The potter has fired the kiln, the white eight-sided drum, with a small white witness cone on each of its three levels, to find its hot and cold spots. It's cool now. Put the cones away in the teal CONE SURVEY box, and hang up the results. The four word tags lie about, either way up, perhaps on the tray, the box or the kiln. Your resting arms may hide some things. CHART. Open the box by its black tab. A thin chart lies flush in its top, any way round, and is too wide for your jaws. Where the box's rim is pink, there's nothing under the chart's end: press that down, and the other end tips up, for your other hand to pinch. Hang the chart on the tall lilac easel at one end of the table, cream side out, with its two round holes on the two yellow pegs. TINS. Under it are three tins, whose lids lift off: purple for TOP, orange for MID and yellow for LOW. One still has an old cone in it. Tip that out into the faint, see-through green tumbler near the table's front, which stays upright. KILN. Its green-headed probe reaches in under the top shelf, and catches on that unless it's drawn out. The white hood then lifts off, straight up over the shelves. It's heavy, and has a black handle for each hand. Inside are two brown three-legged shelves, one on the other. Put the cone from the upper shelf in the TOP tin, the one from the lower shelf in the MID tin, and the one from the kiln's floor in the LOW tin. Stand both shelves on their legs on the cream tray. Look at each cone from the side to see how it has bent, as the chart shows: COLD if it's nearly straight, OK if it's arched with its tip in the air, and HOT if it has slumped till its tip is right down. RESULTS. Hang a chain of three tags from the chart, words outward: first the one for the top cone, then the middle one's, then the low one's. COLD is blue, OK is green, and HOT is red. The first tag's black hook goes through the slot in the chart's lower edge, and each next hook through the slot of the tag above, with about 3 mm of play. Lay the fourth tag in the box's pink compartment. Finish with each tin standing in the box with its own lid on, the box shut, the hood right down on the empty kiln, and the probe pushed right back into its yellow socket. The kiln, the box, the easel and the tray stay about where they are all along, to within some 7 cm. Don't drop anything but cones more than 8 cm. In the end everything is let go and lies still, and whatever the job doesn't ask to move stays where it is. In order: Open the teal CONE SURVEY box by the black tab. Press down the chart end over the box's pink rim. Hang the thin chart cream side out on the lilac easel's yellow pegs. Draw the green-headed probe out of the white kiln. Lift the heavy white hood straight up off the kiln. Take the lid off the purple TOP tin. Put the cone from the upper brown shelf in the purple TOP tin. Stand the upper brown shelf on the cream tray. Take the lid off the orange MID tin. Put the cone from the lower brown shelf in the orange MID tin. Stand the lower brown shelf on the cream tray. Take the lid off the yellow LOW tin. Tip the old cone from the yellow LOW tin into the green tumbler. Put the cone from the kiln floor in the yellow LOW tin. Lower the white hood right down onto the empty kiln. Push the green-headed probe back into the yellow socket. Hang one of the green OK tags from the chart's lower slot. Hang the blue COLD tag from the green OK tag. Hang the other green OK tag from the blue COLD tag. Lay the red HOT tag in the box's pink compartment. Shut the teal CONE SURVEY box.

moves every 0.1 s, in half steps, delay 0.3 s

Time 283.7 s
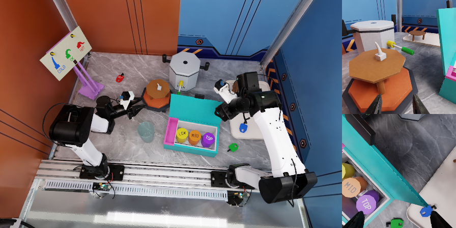C562 R557672349481590538578491562078 L470696372587510547548501412039

R453564457477496487500
R470546470483498491500
R470546474485498491500
R470552474485496489500
R464560470483492487500
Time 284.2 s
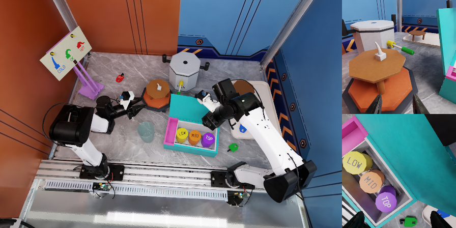C562 R545681341483595525571494570079 L470696372587510547548501412039

R469550476485492491500
R479542483488496493500
R485534487490496493500
R485532485490496493500
R487530485490496493500
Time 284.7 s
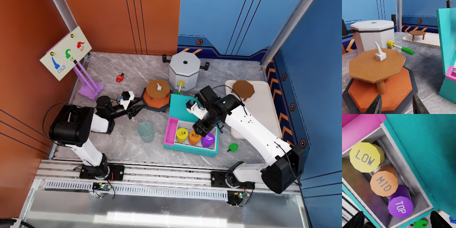C562 R538692336489599513567498575079 L470696372587510547548501412039

R491524485492496492500
R493520486494498494500
R495520486494498494500
R497520486492498494500
R497520486492498492500
